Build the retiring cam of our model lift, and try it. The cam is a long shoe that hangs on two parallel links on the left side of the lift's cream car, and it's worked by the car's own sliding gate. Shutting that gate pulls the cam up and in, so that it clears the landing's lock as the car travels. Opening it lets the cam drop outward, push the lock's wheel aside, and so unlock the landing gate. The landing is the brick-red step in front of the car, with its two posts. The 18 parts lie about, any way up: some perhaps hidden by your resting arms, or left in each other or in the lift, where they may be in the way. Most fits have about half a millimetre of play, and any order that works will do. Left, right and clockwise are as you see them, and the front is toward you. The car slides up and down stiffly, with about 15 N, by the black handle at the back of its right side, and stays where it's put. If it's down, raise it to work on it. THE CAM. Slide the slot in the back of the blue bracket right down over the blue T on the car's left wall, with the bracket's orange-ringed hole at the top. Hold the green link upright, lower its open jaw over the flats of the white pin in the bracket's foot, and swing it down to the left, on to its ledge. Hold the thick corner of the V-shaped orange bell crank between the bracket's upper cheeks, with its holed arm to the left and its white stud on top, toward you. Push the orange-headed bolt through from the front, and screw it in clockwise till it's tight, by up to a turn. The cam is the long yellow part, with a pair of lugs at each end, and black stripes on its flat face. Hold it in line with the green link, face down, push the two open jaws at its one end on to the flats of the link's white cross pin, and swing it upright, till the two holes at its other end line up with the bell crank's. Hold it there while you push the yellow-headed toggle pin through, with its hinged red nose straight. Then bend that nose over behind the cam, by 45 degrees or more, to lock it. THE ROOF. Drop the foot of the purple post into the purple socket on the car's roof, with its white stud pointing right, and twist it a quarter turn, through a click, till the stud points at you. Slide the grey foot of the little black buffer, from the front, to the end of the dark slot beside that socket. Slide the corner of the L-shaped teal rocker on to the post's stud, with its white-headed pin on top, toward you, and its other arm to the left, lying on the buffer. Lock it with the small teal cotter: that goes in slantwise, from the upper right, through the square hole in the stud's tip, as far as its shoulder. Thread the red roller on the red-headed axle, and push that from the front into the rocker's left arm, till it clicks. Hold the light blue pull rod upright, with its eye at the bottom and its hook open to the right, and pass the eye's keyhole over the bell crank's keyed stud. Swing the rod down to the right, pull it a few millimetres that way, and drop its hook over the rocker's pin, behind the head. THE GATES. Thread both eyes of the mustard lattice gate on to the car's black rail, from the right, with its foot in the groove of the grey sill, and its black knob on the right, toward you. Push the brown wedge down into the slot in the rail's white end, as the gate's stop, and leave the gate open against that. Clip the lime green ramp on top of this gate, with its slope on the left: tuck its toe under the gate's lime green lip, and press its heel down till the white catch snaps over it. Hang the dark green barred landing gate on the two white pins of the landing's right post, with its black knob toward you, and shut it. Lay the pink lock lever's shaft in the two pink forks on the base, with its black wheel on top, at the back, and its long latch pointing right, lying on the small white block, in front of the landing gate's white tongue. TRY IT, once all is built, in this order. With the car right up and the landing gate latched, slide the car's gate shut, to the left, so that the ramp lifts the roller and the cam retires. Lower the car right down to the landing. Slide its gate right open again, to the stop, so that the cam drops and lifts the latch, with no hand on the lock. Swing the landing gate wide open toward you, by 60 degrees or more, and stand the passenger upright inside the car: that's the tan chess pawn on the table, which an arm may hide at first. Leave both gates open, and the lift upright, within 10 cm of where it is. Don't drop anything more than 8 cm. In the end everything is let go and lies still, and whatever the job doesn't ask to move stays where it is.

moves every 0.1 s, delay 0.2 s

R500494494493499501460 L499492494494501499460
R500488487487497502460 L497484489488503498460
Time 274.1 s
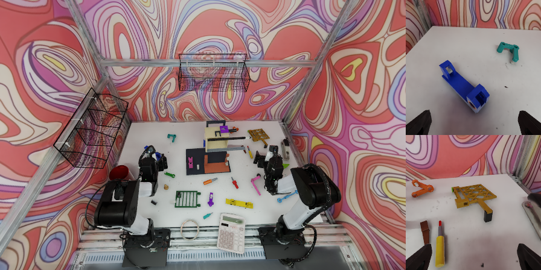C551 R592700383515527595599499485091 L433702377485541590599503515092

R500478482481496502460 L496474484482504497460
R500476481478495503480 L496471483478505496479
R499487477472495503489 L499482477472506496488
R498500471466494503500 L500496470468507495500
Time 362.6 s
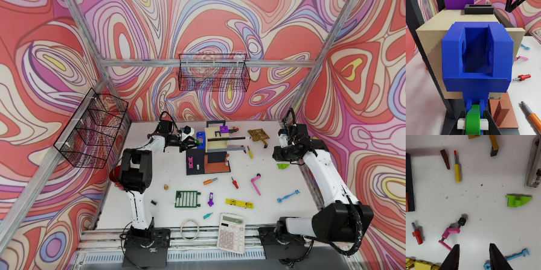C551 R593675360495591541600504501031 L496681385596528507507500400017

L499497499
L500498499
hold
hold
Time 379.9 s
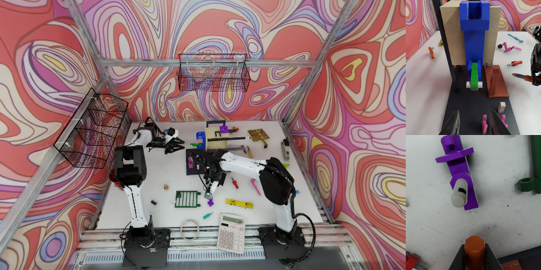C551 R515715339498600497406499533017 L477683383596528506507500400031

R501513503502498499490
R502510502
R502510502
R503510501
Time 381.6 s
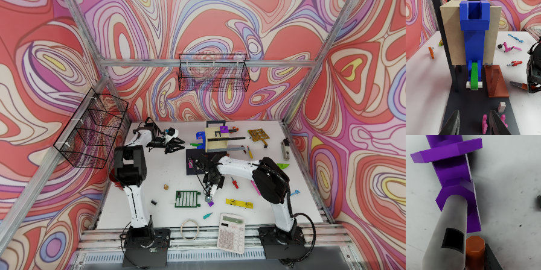C551 R515722339499600499405499530018 L477683383596528506507500400031

hold
R500500500500500500514
R500500500500500500512
R500500500500500500510
hold
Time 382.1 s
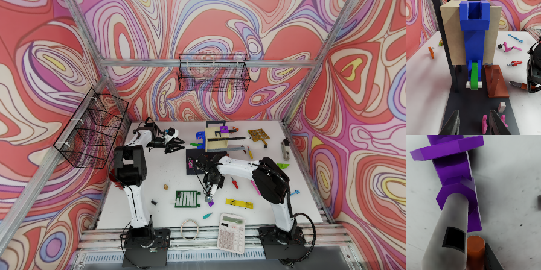C551 R515722339499600499405499530029 L477683383596528506507500400031

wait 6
R500490500
R500480500
R500470501
R498462502
R499467502
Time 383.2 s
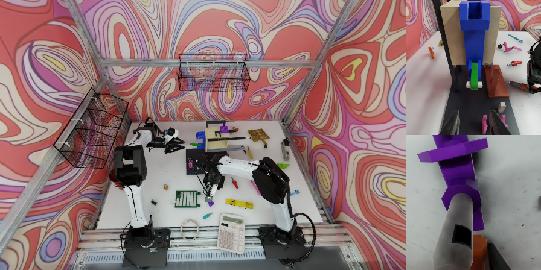C551 R516720339500600498405501530029 L477683383596528506507500400031

R501475500
R502480499
R500481500
R499481502502500503500
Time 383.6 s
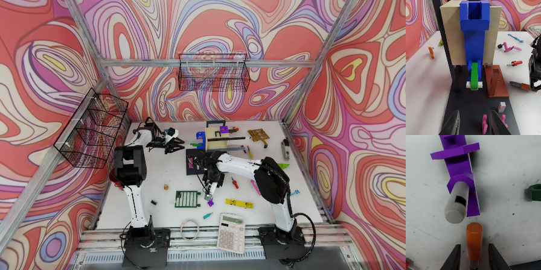C551 R516717339501600497405502530029 L477683383596528506507500400031

R498481502503500503500
R497483503503500503500
R497487503502500503500
R498495501
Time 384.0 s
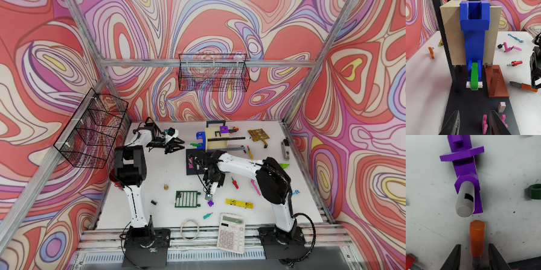C551 R516713339500600498405501530029 L477683383596528506507500400031

hold
R501502499
R500502499
R501502500
